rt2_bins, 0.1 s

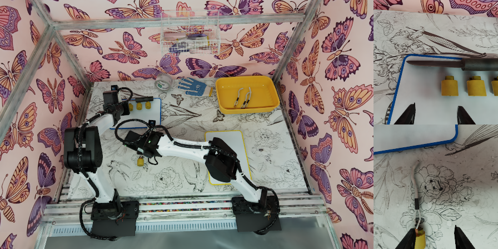R 260 155 104, 49 16 -86, -3 -98 -20, 43. L 500 315 96, 74 6 -68, 8 -100 0, 48. Camera -150 -9 974, 51 -1 -86, -4 -100 -1

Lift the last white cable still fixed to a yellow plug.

0 125 132 126 128 128 130 135 128 128 128 128 128 128 124
